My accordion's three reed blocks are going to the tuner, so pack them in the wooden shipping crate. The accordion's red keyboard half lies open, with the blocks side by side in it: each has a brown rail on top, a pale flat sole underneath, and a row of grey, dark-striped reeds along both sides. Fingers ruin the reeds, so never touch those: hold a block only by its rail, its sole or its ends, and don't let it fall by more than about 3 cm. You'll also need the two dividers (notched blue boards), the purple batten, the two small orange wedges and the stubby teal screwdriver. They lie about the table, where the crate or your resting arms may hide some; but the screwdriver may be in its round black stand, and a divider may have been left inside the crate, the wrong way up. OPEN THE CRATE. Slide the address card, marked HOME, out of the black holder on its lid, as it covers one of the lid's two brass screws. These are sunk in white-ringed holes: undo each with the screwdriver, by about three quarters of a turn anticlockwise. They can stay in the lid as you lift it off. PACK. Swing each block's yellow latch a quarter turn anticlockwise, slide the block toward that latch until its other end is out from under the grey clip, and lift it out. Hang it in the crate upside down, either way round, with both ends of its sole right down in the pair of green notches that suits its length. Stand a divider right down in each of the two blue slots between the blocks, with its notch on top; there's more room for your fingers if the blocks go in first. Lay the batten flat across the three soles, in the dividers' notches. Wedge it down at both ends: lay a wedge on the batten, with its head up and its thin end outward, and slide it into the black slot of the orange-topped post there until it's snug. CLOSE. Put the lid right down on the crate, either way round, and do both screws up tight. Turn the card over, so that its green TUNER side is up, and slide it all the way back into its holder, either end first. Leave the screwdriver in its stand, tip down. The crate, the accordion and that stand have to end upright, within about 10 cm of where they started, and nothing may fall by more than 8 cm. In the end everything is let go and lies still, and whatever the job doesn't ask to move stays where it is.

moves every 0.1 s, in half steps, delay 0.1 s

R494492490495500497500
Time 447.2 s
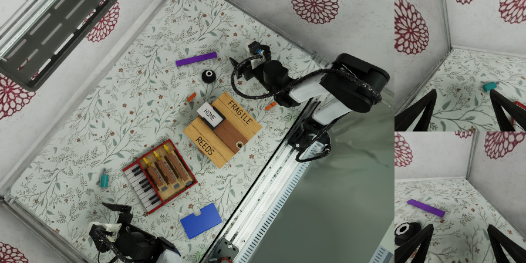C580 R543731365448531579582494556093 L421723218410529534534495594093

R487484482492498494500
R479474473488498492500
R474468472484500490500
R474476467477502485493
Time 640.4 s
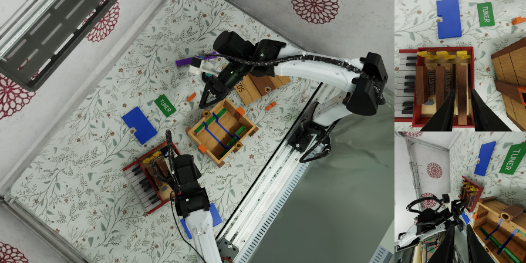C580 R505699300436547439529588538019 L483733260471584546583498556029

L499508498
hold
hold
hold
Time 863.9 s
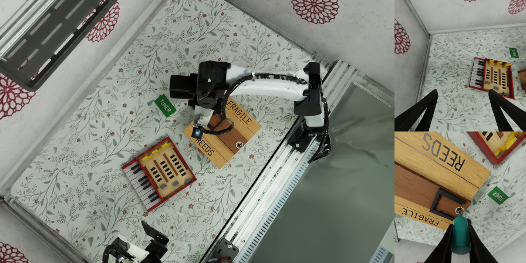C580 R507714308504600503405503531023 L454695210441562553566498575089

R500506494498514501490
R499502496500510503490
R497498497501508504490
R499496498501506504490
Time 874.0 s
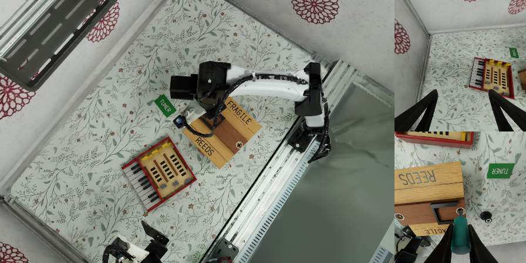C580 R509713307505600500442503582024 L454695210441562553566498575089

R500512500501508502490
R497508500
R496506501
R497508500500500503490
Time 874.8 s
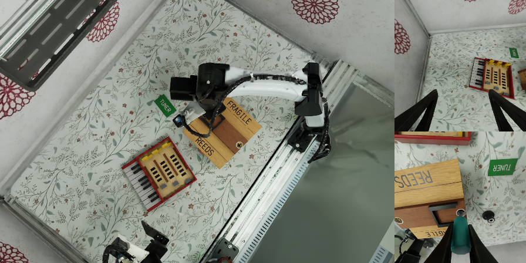C580 R510716307506600500445503584024 L454695210441562553566498575089

R497506500500492506490
R497506500500500506490
R497504500501506504490
R497502500500514506490
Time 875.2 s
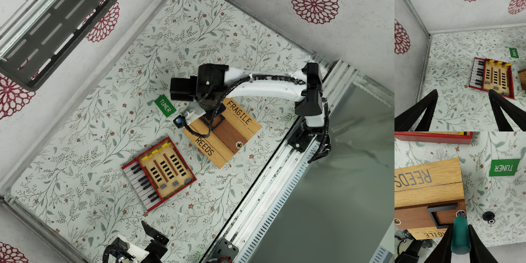C580 R510717307506600500444503583024 L454695210441562553566498575089

R497504500500518506490
R497506500500508506490
R497506500501496504490
R497506500500494503490
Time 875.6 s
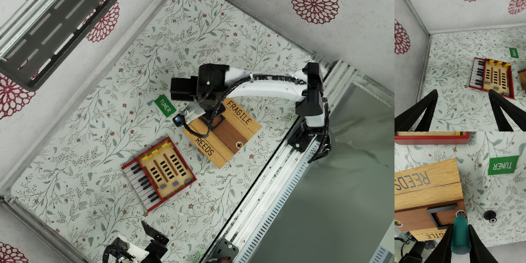C580 R510717307506600500448503585024 L454695210441562553566498575089

R497506500500494503490
R497506500
R497506500
R497506500
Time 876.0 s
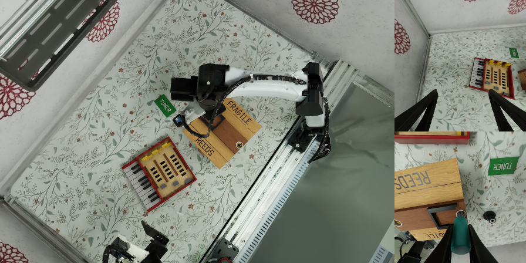C580 R510717307506600500447503585024 L454695210441562553566498575089

R497506500
R497506500
R496506498
R497506500
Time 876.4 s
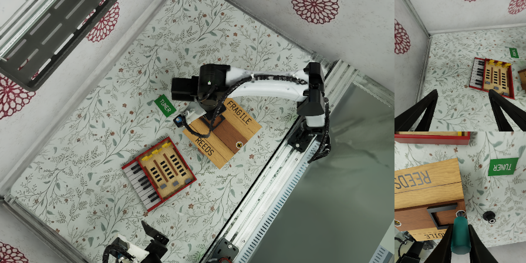C580 R510717307505600500446502584024 L454695210441562553566498575089

R497506500
R499506498
R499506498
R499506498
R497502500
R497498500
R497494500
R497490500
R494488500
R494484500
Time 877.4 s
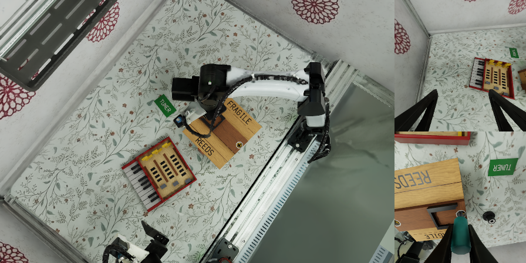C580 R510717307505600500446502584024 L454695210441562553566498575089

R494482500
R496478501
R499478498
R502480499
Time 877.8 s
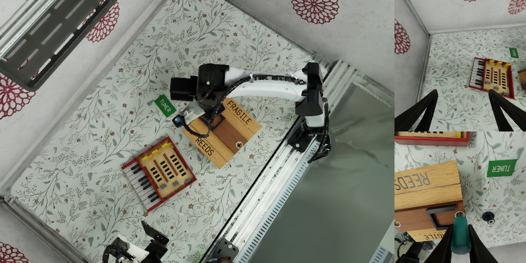C580 R509717307505600500446502584024 L454695210441562553566498575089

R502480499
R502480499
R502480499
R502484499
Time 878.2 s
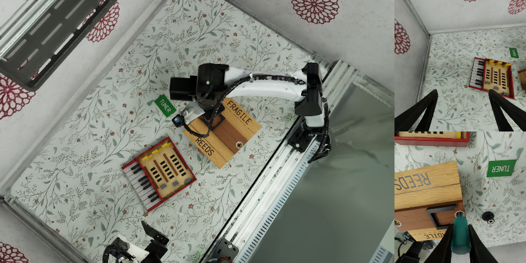C580 R509716307505600500446502584024 L454695210441562553566498575089

R503490500
R503494500
R504498499
hold
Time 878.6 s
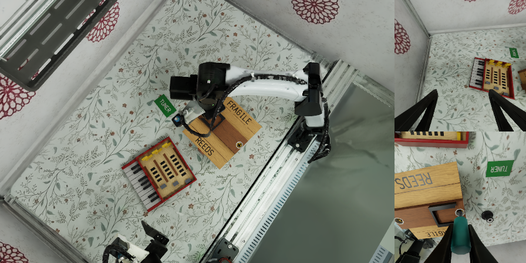C580 R509714307505600500446502584024 L454695210441562553566498575089

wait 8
R504502499
R504504499
R504506499
R499502498
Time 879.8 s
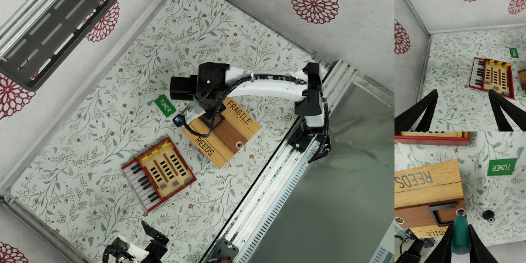C580 R510715307506600500446503584024 L454695210441562553566498575089

R497500500
R494500500
R497500500500496506490
R496498498500494506490
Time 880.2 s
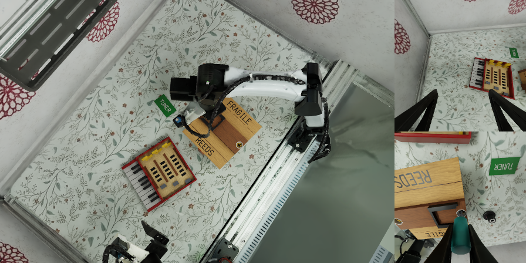C580 R510716307507600500446504584024 L454695210441562553566498575089

R496498498500492506490
R496498498500492506490
R496500498500490506490
R496500498500500506490
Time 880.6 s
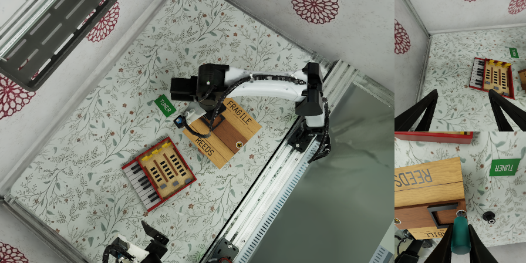C580 R510717307506600500444503582024 L454695210441562553566498575089

R494502500501510504490
R494502500500520503490
R494504500500526503490
R494504500500512503490
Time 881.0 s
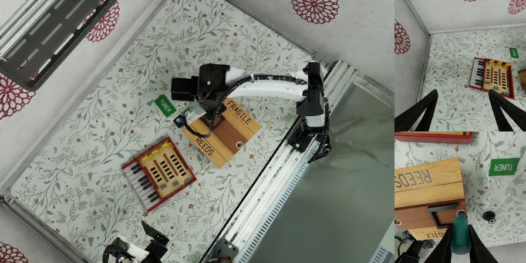C580 R510717307506600500446503584024 L454695210441562553566498575089

R494506500500496503490
R494506500500492503490
R494506500500494503490
R494506500
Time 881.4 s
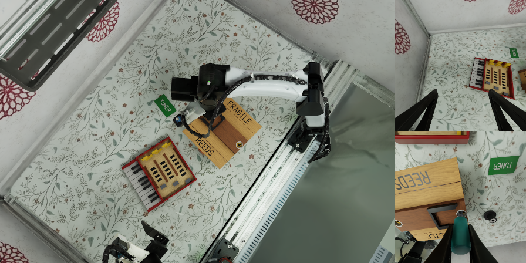C580 R510717307506600500448503585024 L454695210441562553566498575089

R494506500
R494506500
R494506500
R494506500
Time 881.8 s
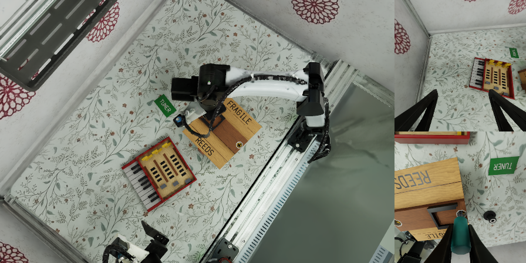C580 R510717307506600500447503585024 L454695210441562553566498575089

R496506498
R497506500
R497506500
R499506498
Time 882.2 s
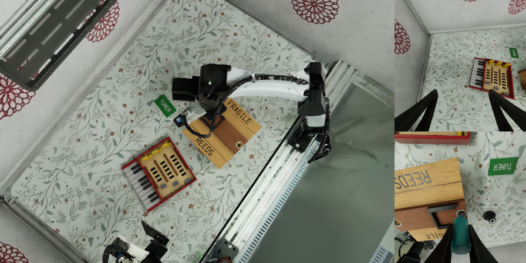C580 R510717307505600500447502584024 L454695210441562553566498575089

R499506498
R499506498
R499506498
R499506498
R497506500
R497506500
R499506498
R497502500
R494498500
R493494501
R492490499
R492486499
R494484500
R498480501
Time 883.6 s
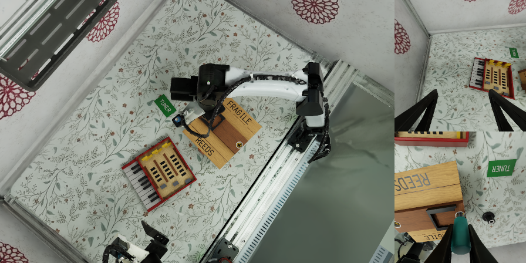C580 R509717307505600500446502584024 L454695210441562553566498575089

R498478501
R498478501
R500480500
R500480500
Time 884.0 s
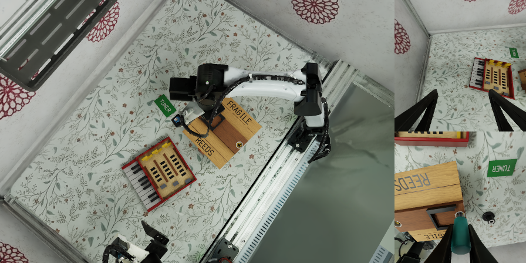C580 R509717307505600500446503584024 L454695210441562553566498575089

R500480500
R500480500
R500482500
R500490500
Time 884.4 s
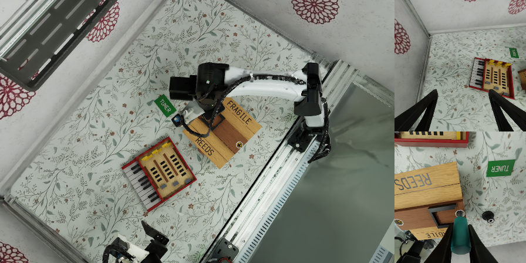C580 R508715307504600500446502584024 L454695210441562553566498575089

R504496499
R507500499
R506500500
hold
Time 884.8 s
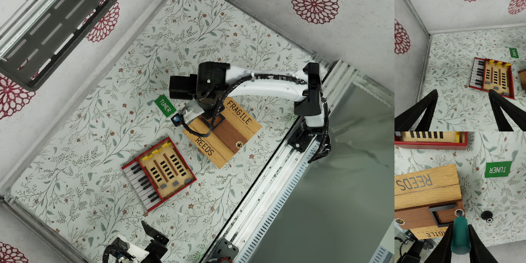C580 R508714307504600500446502584024 L454695210441562553566498575089

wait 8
R503502500
R506504500
R506506500
R504508499
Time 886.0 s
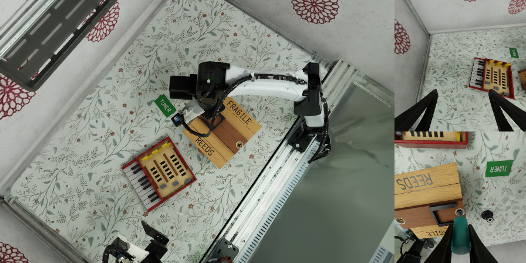C580 R509714307505600500446502584024 L454695210441562553566498575089

R503508500
R500508500
R500508500500496503490
R500506500500494503490
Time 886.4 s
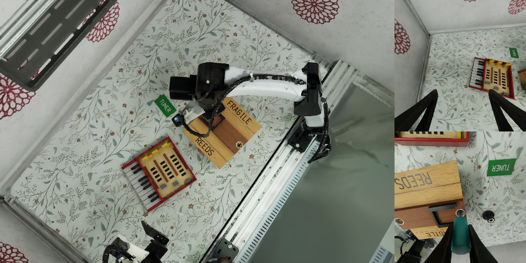C580 R509715307506600500446503584024 L454695210441562553566498575089

R502504499500490503490
R502504499500490503490
R502504499500488503490
R502502499500488503490
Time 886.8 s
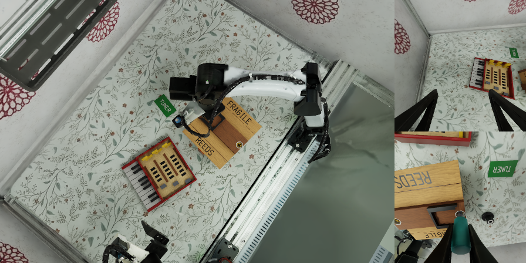C580 R509716308506600500443503582024 L454695210441562553566498575089

R502502499500502503490
R502502499500516503490
R502502499500526503490
R503504500500534503490
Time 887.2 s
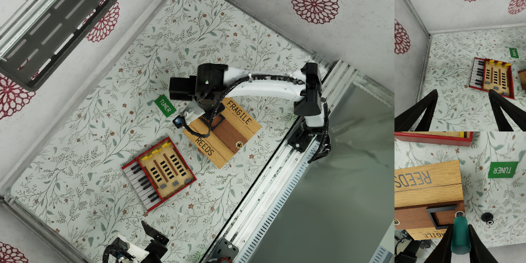C580 R509717308506600500444503583024 L454695210441562553566498575089

R503504500500514503490
R502506499500494503490
R503506500501490502490
R503506500501492502490
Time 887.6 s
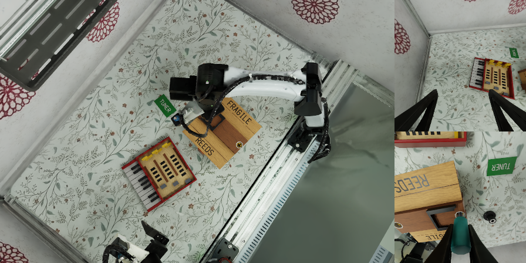C580 R509717307505600500449503586024 L454695210441562553566498575089

R503506500
R503506500
R503506500
R503506500
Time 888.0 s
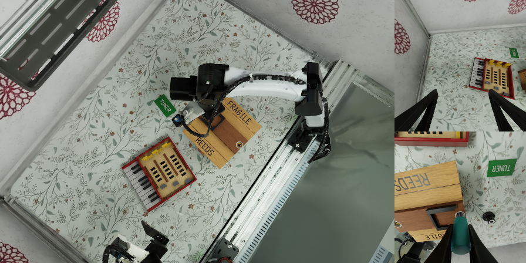C580 R509717307505600500447502585024 L454695210441562553566498575089

R503506500
R502506499
R502506499
R502506499
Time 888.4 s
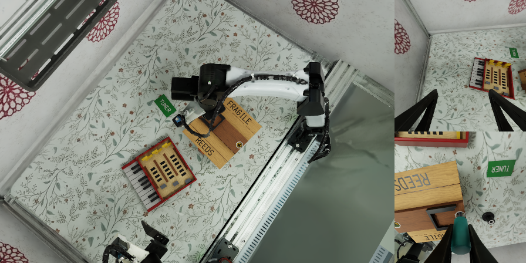C580 R509717307504600500446502584024 L454695210441562553566498575089

R502506499
R503506500
R501504502
R503494500
R502484499
R502474499
R502464499
R502468499
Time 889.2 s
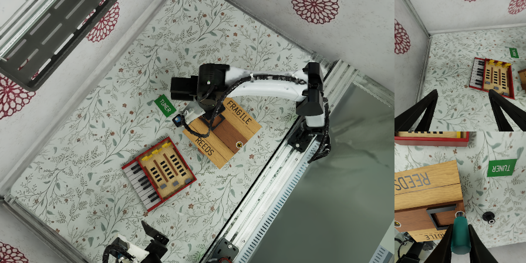C580 R509716307505600500446503584024 L454695210441562553566498575089

R504474499
R504482499
R503484500
R503484500
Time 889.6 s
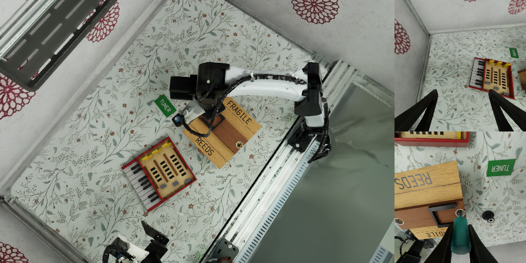C580 R509715307505600500446503584024 L454695210441562553566498575089

R503484500
R502484499
R502484499
R500484500
R498484501
R498488501
R498492501
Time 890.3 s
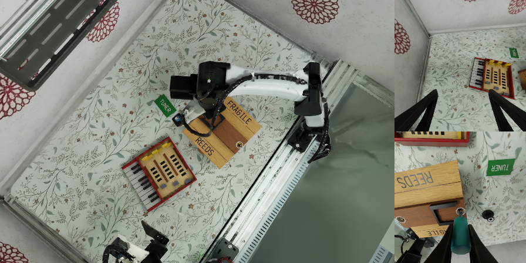C580 R509714307505600500446503584024 L454695210441562553566498575089

R500494500
R498496501
hold
hold
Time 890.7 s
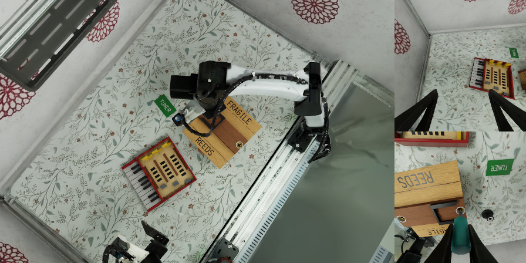C580 R509713308505600500446503584024 L454695210441562553566498575089

R499500498500488503490
R499500498498476501490
R499502498498464501490
R498504501500458503490
R499506498500468503490
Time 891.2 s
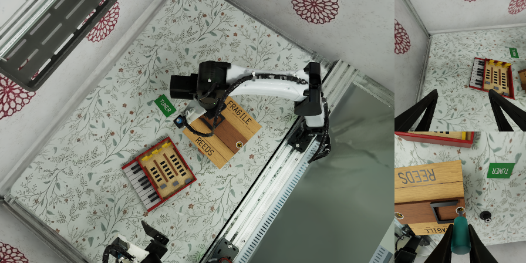C580 R509713308505600501438503579024 L454695210441562553566498575089

R499508498500478500490
R499510498500488500490
R500510500498494501490
R500512500
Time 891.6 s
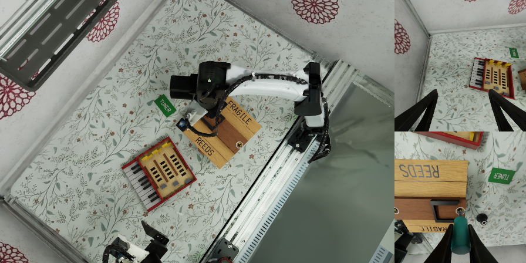C580 R509714308505600501431503572024 L454695210441562553566498575089

R500514500
R499510498500494503490
R499508498500494503490
R499506498500492503490
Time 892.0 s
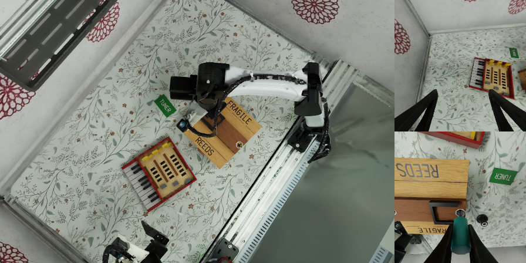C580 R509715308506600501430503572024 L454695210441562553566498575089

R499504498500492503490
R502504499500492503490
R502506499498492501490
R502506499498500501490
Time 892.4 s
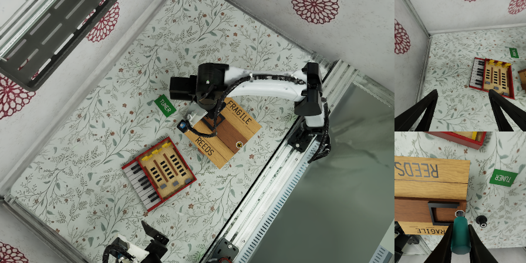C580 R508716308505600501428503570024 L454695210441562553566498575089

R500504500500506503490
R500504497500512503490
R502504499500518503490
R502504499500508503490
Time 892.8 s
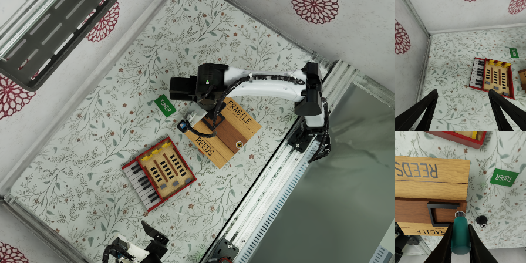C580 R508717308505600501430503571024 L454695210441562553566498575089

R501506502498498501490
R502506499
R502506499
R500506497
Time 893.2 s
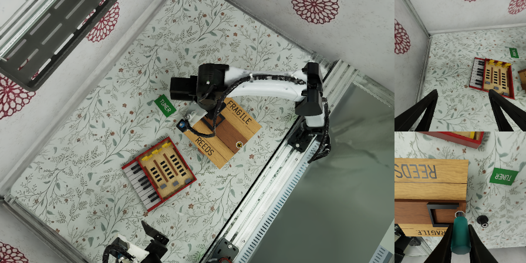C580 R508717308505600501431503572024 L454695210441562553566498575089

R502506499
R502506499
R502506499
R500506497
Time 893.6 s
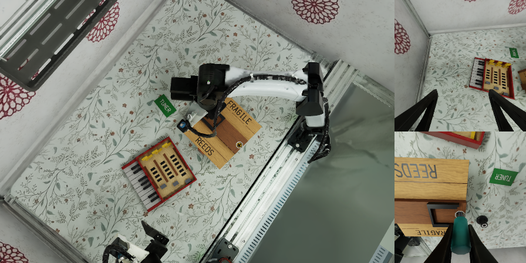C580 R508717308504600501430502571024 L454695210441562553566498575089

R500506497
R500506497
R500506497
R500506497
R500506497
R502506499
R502502499
R502498499
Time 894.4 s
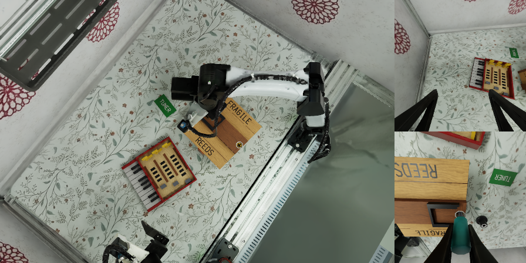C580 R509717308504600501430502571024 L454695210441562553566498575089

R502494499
R502490499
R502486499
R502484499
R502482499
R500480500
R498484501
R498486501
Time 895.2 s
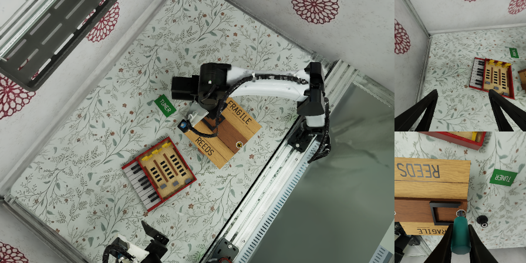C580 R509715307504600501430502571024 L454695210441562553566498575089

R498488501
R500490503
R498490501
R498490501
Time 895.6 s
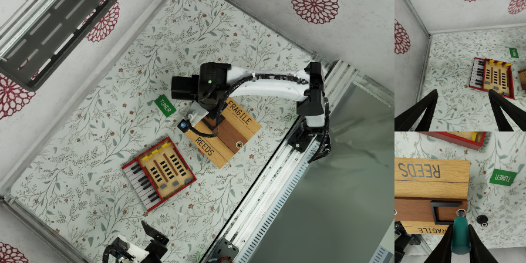C580 R509715307504600501430503571024 L454695210441562553566498575089

R498492501
R501496502
hold
hold
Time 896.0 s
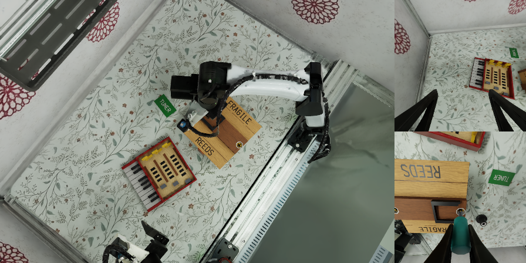C580 R509714307504600501430503571024 L454695210441562553566498575089

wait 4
R498504501
R498504501
R500508503
R498510501
R498510501
R500512503501498502490
R500514503503496500490
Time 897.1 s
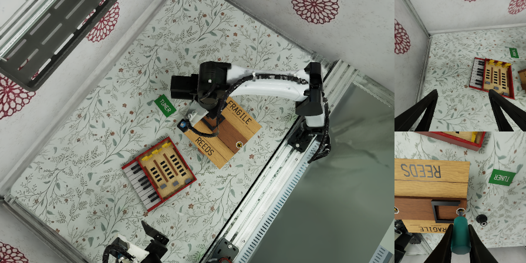C580 R509714307504600501429503571024 L454695210441562553566498575089

R500512503501494502490
R498508501501492502490
R500510503501492502490
R500510503501492502490
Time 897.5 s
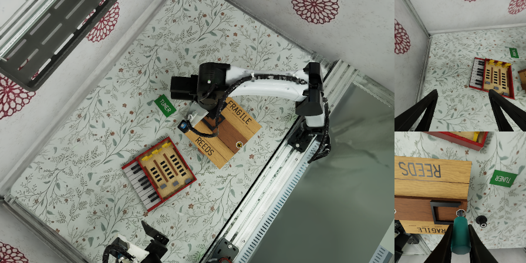C580 R509715307505600501428503569024 L454695210441562553566498575089

R501510502501502502490
R501508502501512502490
R500506503501520502490
R500504503501526502490
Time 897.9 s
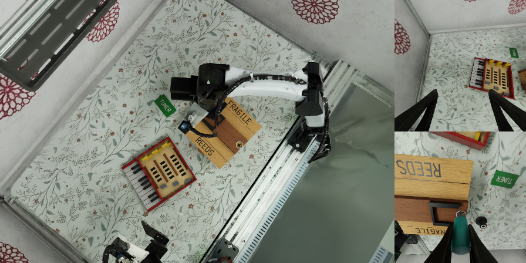C580 R509716307505600501427503569024 L454695210441562553566498575089

R500506503501514502490
R501506502501498502490
R501506502501494502490
R501506502
